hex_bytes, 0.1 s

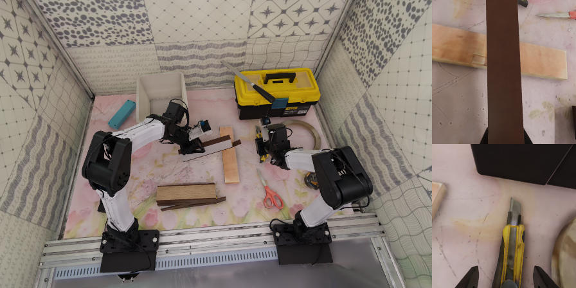R 203 859 545, -15 67 73, 97 -6 25, 52. L -58 826 484, 66 75 2, 22 -16 -96, 22. Camera 920, 0 85 52, 100 0 0

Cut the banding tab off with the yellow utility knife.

8048108297CE7DE8737407F17F080582E7FD82FFFF
